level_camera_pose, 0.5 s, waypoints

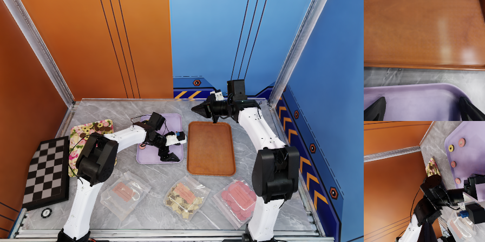R 49 622 586, -87 38 32, 32 92 -23, 0. L -27 863 536, 70 71 -3, -3 -2 -100, 88. Camera 881, 0 77 64, 100 1 0
R512656396413538532532592477000 L493716384570571497497498400088

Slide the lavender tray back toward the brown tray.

L496717379568574498500498400088
